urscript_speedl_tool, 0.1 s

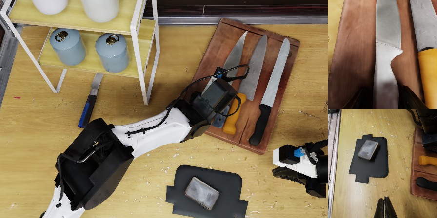R 232 729 195, -71 69 12, 18 2 98, 0. L 105 821 421, 27 75 60, 91 0 -42, 51. Camera 855, -3 90 44, 100 4 0

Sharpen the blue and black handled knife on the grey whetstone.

speedl(in_tool([0.000, 0.000, 0.000, 0.00, 0.00, 0.00]), a=5) # right
rq_move(255) # right
speedl(in_tool([-0.049, -0.084, -0.133, 0.03, -0.02, -0.01]), a=5) # left
rq_move(106) # left
